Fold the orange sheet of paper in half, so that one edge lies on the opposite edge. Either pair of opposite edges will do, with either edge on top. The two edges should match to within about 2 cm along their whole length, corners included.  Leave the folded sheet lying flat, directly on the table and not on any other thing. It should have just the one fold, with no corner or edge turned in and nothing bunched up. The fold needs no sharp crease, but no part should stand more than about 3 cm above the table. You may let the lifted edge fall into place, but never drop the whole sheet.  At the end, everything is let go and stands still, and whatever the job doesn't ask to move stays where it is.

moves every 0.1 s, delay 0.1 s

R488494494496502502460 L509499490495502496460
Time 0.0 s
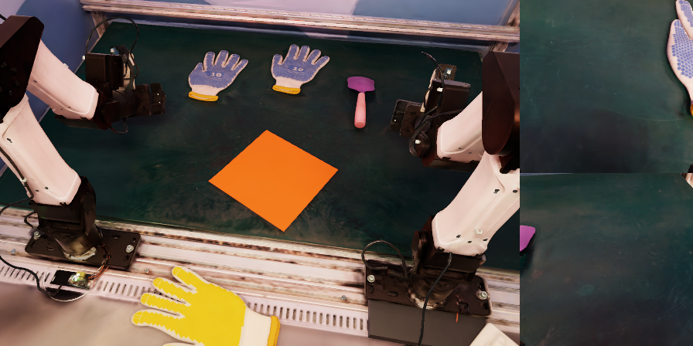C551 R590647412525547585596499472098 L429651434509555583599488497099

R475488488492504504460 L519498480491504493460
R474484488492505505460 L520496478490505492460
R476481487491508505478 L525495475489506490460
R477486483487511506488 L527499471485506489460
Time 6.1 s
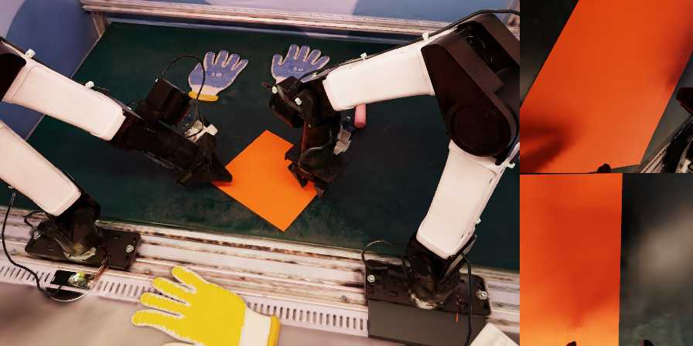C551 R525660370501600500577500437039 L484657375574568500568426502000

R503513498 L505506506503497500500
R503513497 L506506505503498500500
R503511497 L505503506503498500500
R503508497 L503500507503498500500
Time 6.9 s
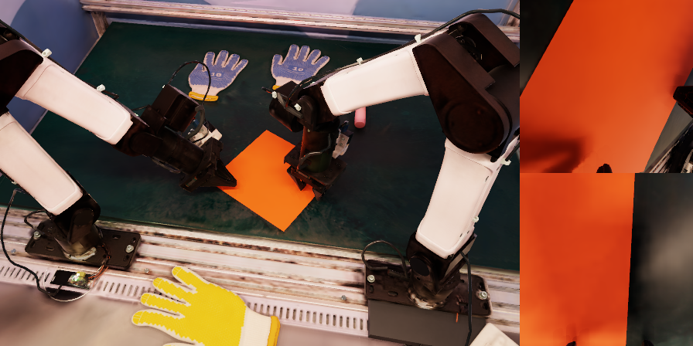C551 R525663370500600501577501437039 L486659375574568501568426503000

R503505496 L500499505503498500500
R502502498 L500500503
R502502498 L500500502
R502501498
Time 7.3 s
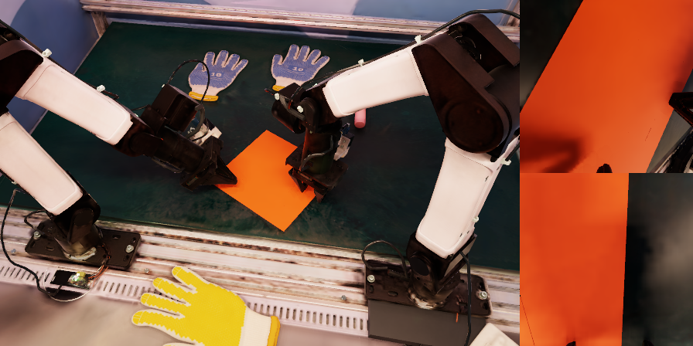C551 R526664369499600500578501437039 L486659377573568504568427502000

R501501498
R501501498
R501501498
R501501498
R501501498
R501501498
R501501498
R501501498
R501501498499500499462 L499502501
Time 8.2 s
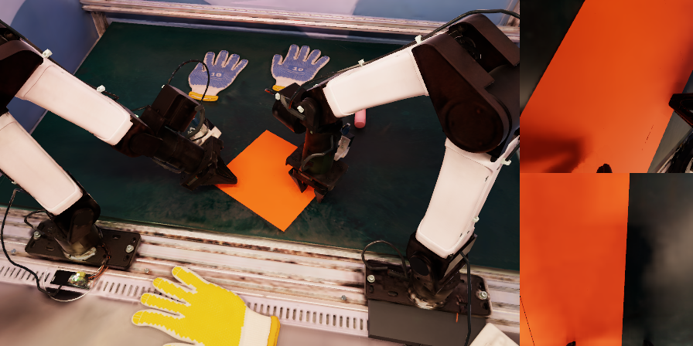C551 R526664369499600500578501437039 L486660377573568504568427502000

R502501498499500499461 L498505502
R505502496498500498480 L498509502
R500502501500500499493 L499511501
R499501501500500499493 L499509500
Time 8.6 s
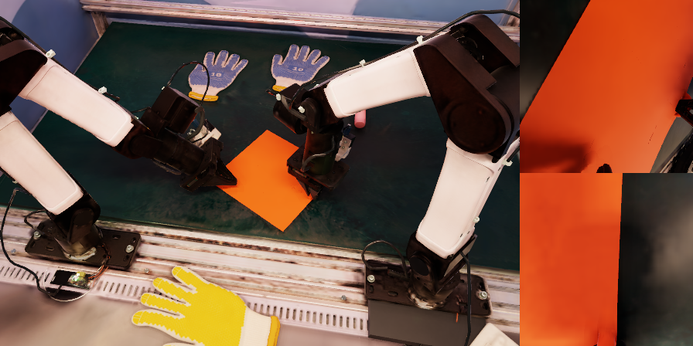C551 R526664369499600499578500437008 L485662376573568504568427502000

R499501501500500500493 L500507501
L501507502
L501509502
L500510501
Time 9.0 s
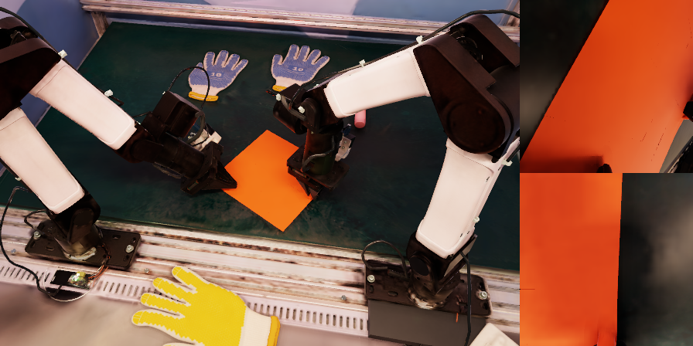C551 R526664369499600499578500437009 L486663377574567504567426501000

L498509500
L496509499
L495509499499500503500
L494509499499500503500
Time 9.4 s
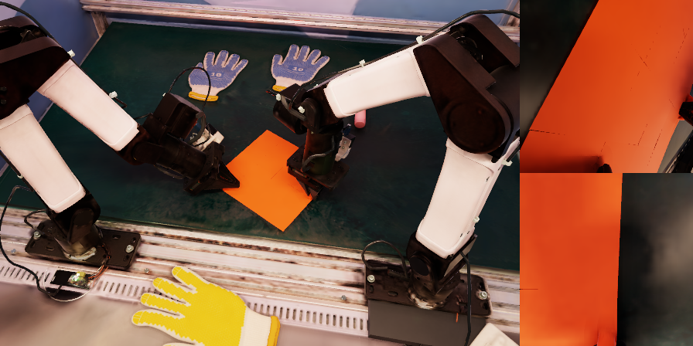C551 R526664369499600499578500437009 L487663377576565504565424500000

L494509499498500503500
L494509499498500503500
L494509499498500504500
L494508499499500504500
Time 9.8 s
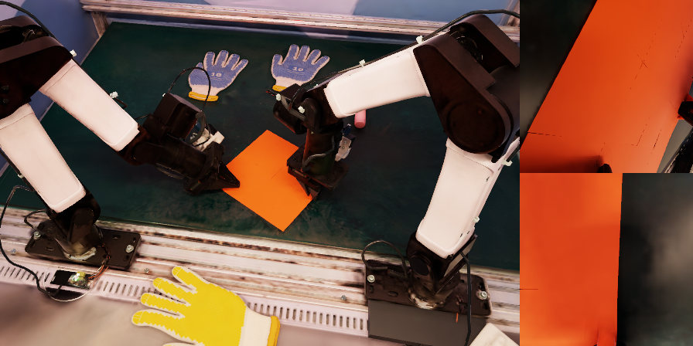C551 R526664369499600499578500437009 L487663377576565503565424500000

L494508498498500504500
L494508498498499504500
L495508498498499504500
L495508498498499504500
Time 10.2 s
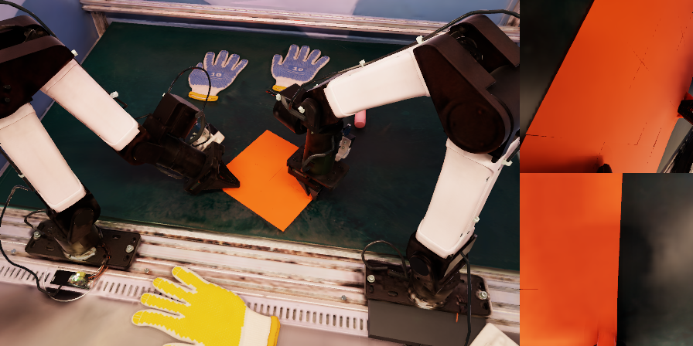C551 R526664369499600499578500437009 L487663377576564503564423499000

L495508498498499504500
L495508498498499504500
L495508498498499504500
L495508498498499504500
L495508498498499504500
R498488502500500500509 L495508498498499504500
R497476503 L495508498498499504500
R489460510 L495508498498499504500
R480446517 L494508498498499504500
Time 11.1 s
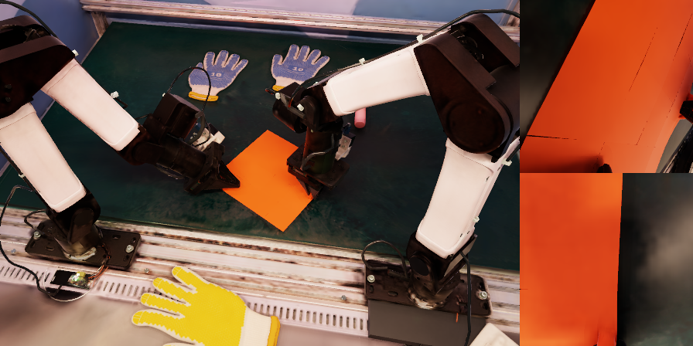C551 R526661369500600497578498437009 L487663377577564503564423499000

R469444525 L494508498498499504500
R465450527 L494508498498499505500
R467466524 L494508498498499505500
R470476522 L494508498498498505500
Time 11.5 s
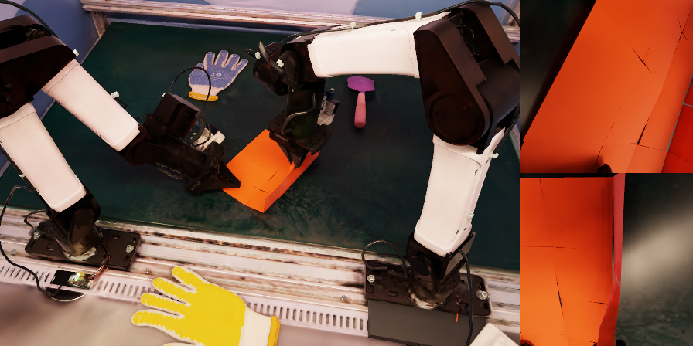C551 R514647380498600499579501438009 L487663377577564503564423499000

R475482518 L494508498498498504500
R477487518 L494508498498498504500
R478490517 L494507498498498504500
R479492516 L494508498498498504500
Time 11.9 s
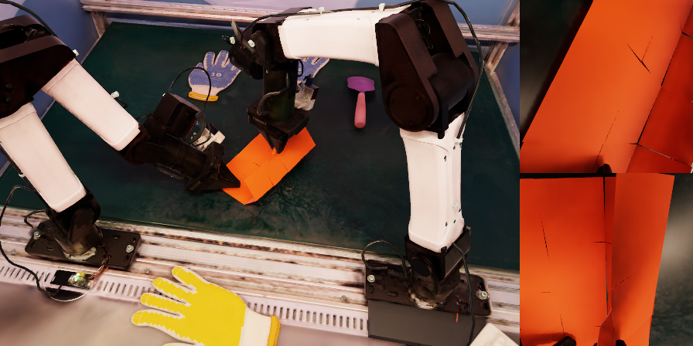C551 R507646386501600496578496438009 L487663377577564503564423499000

R480493515503501501500 L494508498498498504500
R480492515505501502500 L494508498498498504500
R481491514506500504500 L494508498498498504500
R481492515507500505500 L494508498498498504500
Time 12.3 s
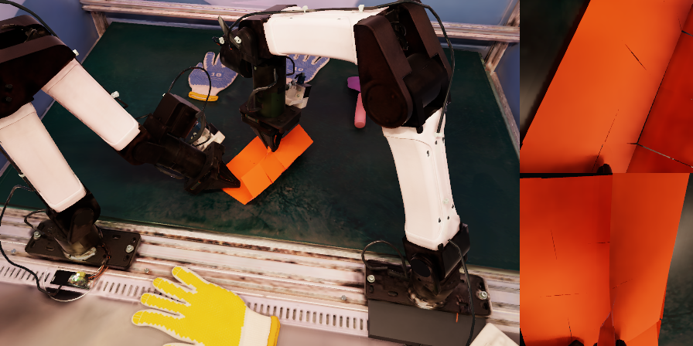C551 R505647387505600492578491438009 L487663377577564503564423499000

R481493516507500505500 L494508498498498504500
R479495517507500505500 L494508498498498504500
R478496517507500505500 L494508498498498504500
R479496517507501505500 L494508497498498504500
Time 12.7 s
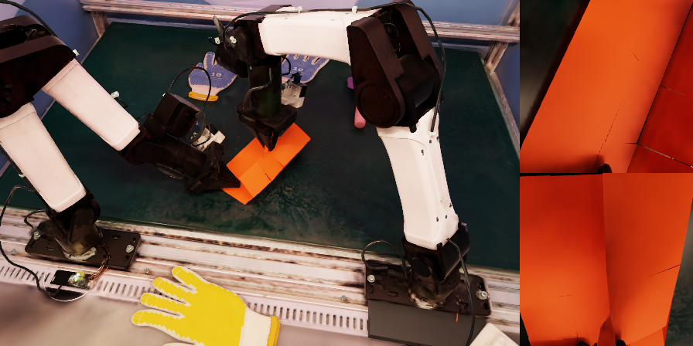C551 R503648388505600492578492438009 L487663377577564503564423499000

R482494516507501505500 L494508497498498505500
R486491513506501505500 L494508497498498505500
R490488508505501504500 L493508498498498504500
R491486507505501503500 L493507499498498504500
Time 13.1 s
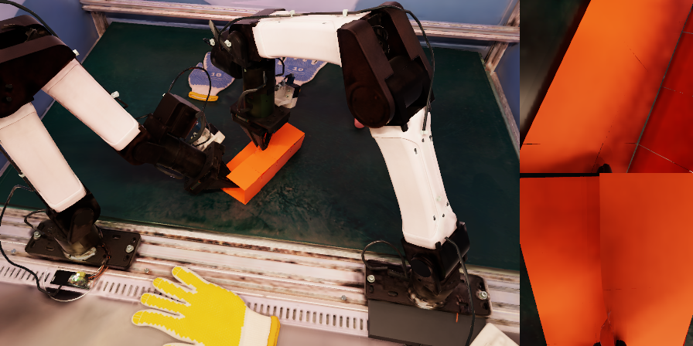C551 R500650391502600495578495438009 L487663377577564503564423499000

R492486506504501503500 L493507499498498504500
R492486506504501503500 L494507498498499504500
R493487505504500503500 L495506498498499504500
R495489504503500502500 L495506498498499504500
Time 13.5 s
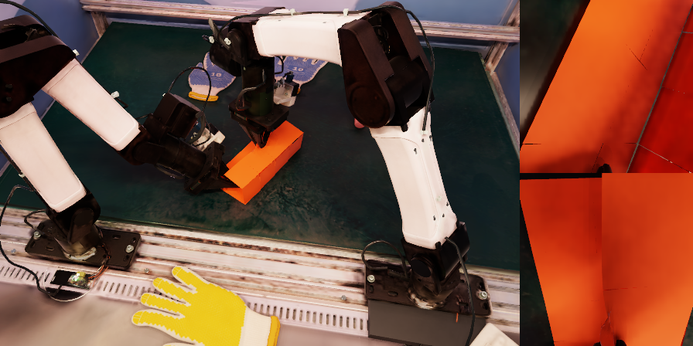C551 R499649392501600497578497437009 L487663377577564503564423499000

R497492502 L495506498498499504500
R498493502 L495506499499498503500
R500495500 L495506499499498503500
R501496500 L495506499499498503500
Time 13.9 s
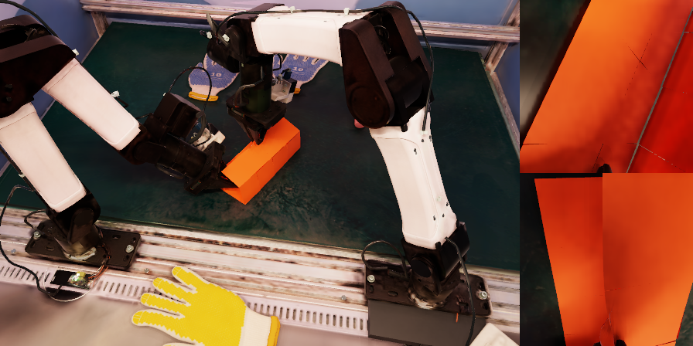C551 R498648393500600498578499437009 L487663377577564503564423499000

R502497500 L494506499499498503500
R501497500 L494506499499498503500
R501497500 L494506499499498503500
R501497500 L494506499499498503500
R501497500 L495506499499499503500
R501497500 L495506499499499503500
R500497500 L495506498499499503500
R501498500 L495506498499499503500
L495506498499499503500
L495506499499499503500
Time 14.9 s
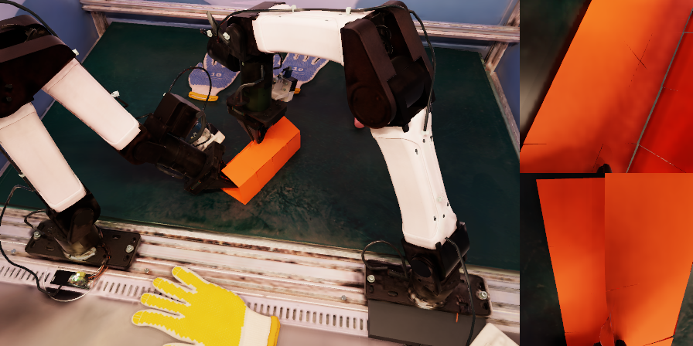C551 R498647393500600498578499437009 L487663377577564503564423499000

L495506499499499503500
L495506499499499503500
L495506498499499503500
R500498500500500500525 L495502498499499503500
R499495501500500500525 L495498498499499503500
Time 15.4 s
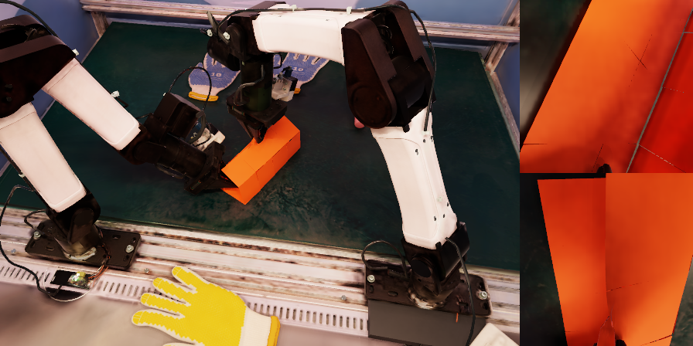C551 R498647393500600499578499437019 L487663377577564503564423499000

R499491500500500500515 L495495498499499503500
R498487500 L496492498499499503500
R497487500 L498490499
R497489500 L500489499
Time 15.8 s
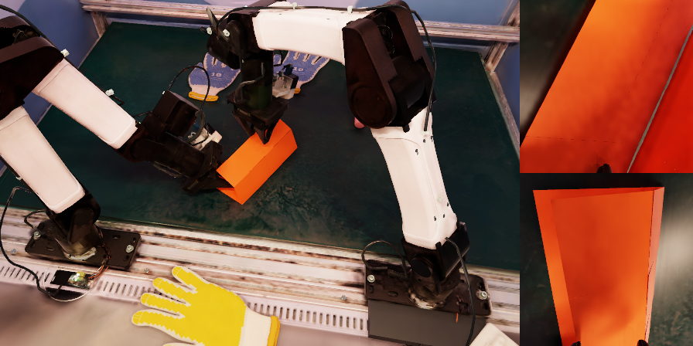C551 R498645393501600499578499437033 L485663377573568504568427502000

R498492499 L503489499
R497494499 L505489499500502496500
R497495500 L506488500500502496500
R496495500 L507488500501502495500
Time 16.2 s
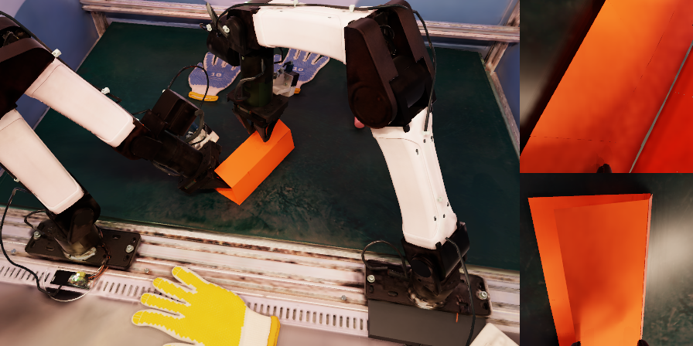C551 R499644393502600499578498437033 L484663377571570504570429503000

R496495500 L507488499501502495500
R496496500 L507488500501502495500
R497498499 L507489501501502495500
R498499499 L508489501501502495500
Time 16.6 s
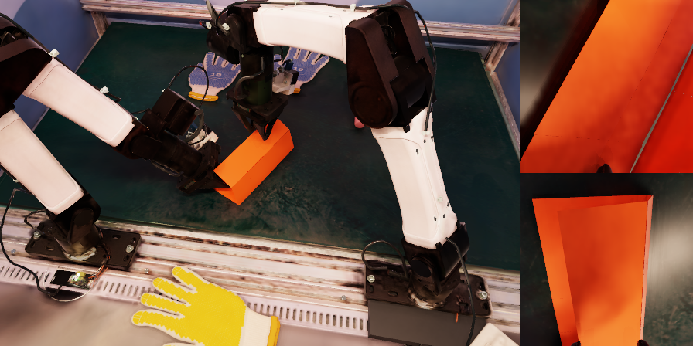C551 R498643393501600500578499437033 L483663376570571504571430504000

R498500499 L508489502502502494500
R498500499 L508489502502502494500
R498500499 L508490502502502494500
L508490502502502495500
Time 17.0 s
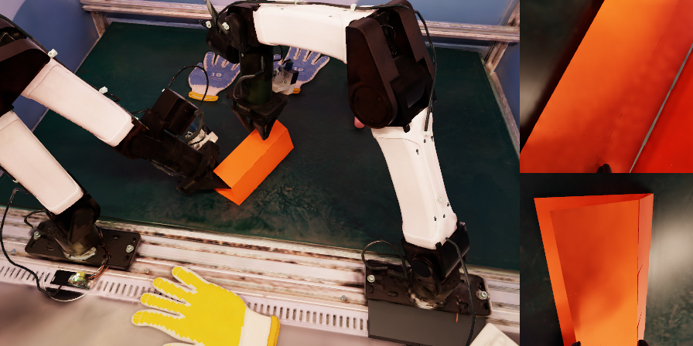C551 R498643393500600499578499437033 L484663376571571503570429503000

L507491503502501496500
L507492504502501496500
L506494505502500497500
L505495505502500498500
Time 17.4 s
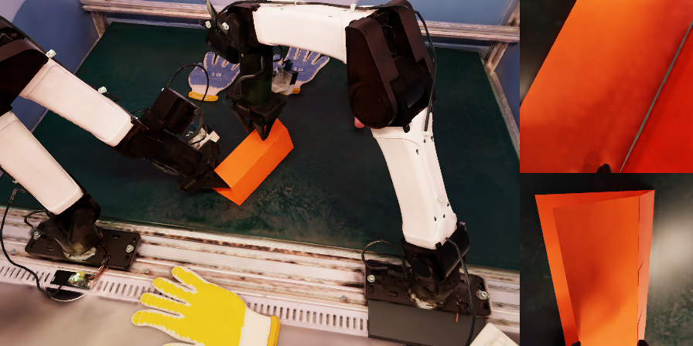C551 R498643393500600499578499437033 L485661376573569502569427502000

L503497504
L502498503
L501499502
hold
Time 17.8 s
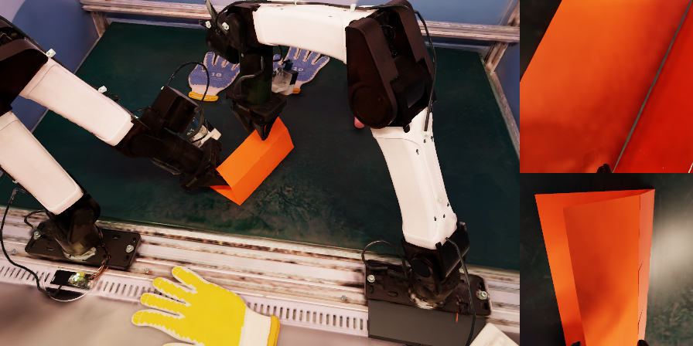C551 R498643393500600499578499437033 L485660376574568503568426502000

hold
hold
hold
hold
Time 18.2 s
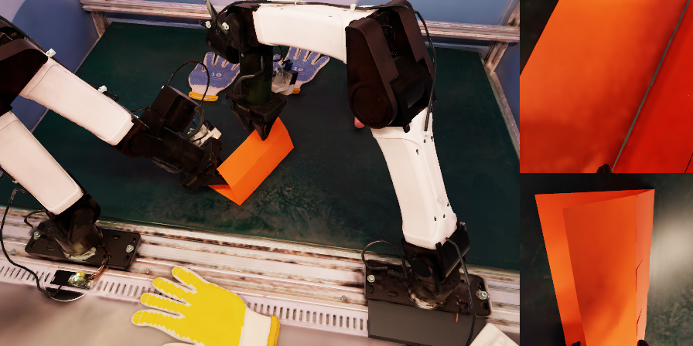C551 R498643393500600499578499437033 L486660377574568503568426501000

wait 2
R500498500 L486500505
R501497500 L472499510
R501495499 L460499513
R503492498 L458498512500503500500
R504488497 L461499508498506500500
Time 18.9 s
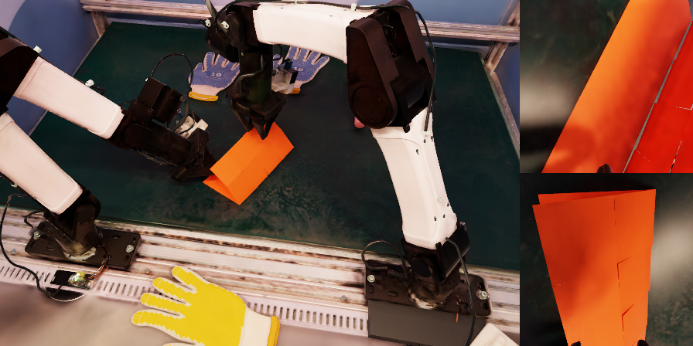C551 R498642393500600499578500437033 L476659384573567509567426504000

R504486497 L467498506498507500500
R504488497 L477498501498508500500
R505490497 L482499495496508500500
R505493496 L485498492495507500500
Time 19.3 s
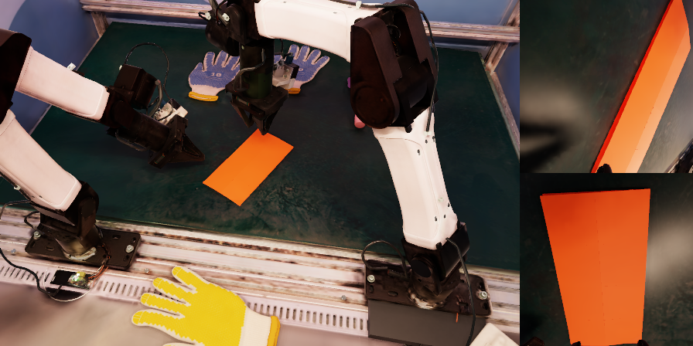C551 R498638393499600500578500437033 L467657391573568509568426501000

R505494496 L486496494495506499500
R504494497 L489496494495505499500
R504494498 L491498492495504499500
R503495498 L492499491495504499500
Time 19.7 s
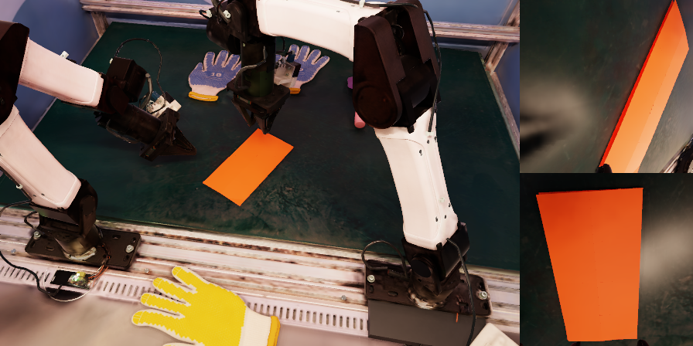C551 R499637392500600499578500437033 L463655393573568508568427500000

R503495499 L493499491495503499500
R503496499 L493498493495502499500
R503496499 L494498493495502499500
R503496499 L495499493495502499500
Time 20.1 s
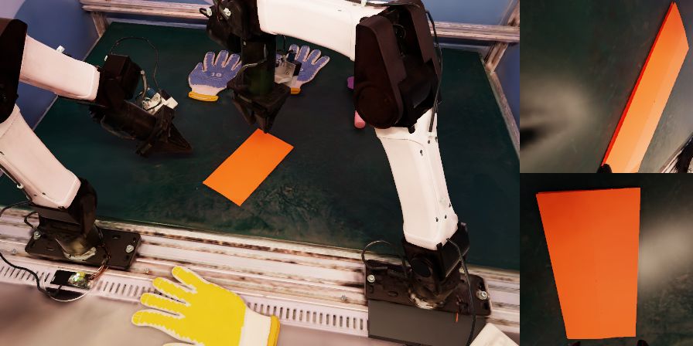C551 R499636392500600499578500437033 L461654394573568507568427499000

R503497499 L497500491494502498500
R503497499 L499501490494502498500
R502498500 L500501489495502498500
R502498499 L500501490495501498500
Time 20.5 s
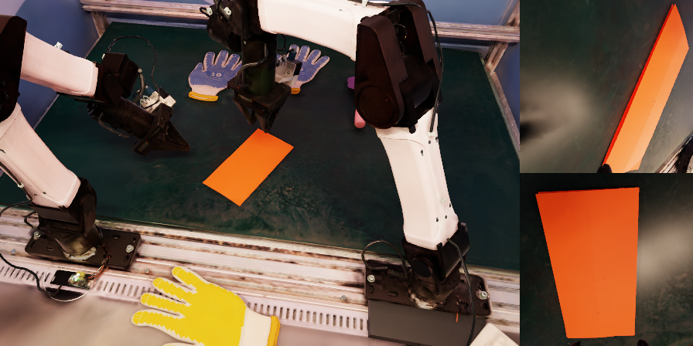C551 R499636391500600499578500437034 L460654394573568506569427499000

R502499500 L500501491495501498500
R502499500 L500501492496501499500
L500501494497501499500
L500501497
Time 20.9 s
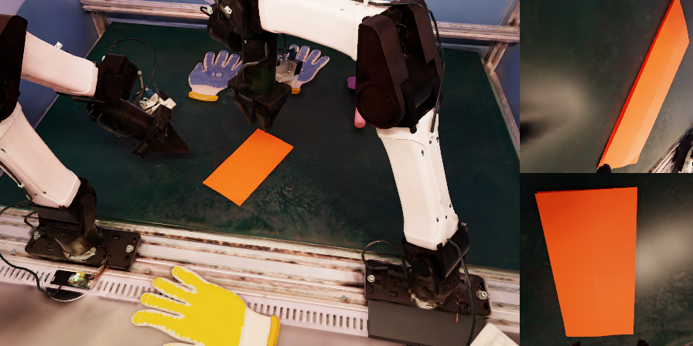C551 R499635391500600499578500437034 L460654393574568503568426501000

hold
hold
hold
hold
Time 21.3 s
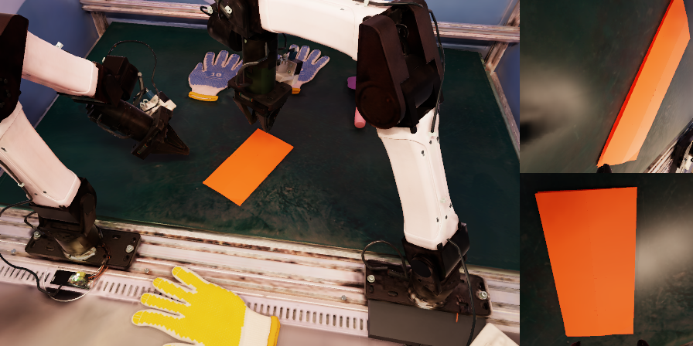C551 R499635391500600499578500437034 L460654392574567502567426501000

hold
hold
hold
hold
